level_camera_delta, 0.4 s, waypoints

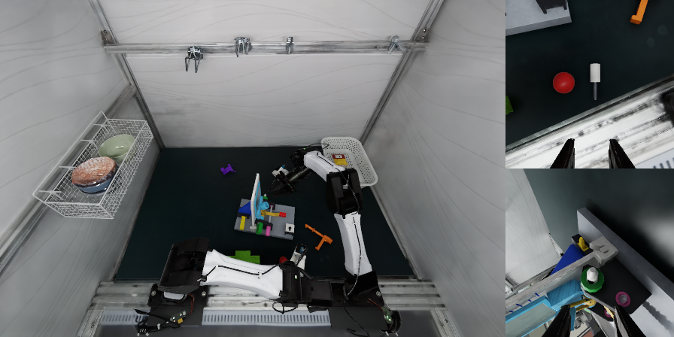R 85 765 506, -78 52 -35, 58 81 -9, 35. L 125 768 172, 19 89 42, 92 -1 -40, 31. Camera 862, -1 76 65, 100 1 0

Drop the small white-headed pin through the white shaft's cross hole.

R498499499500500500499 L503515507505499501501
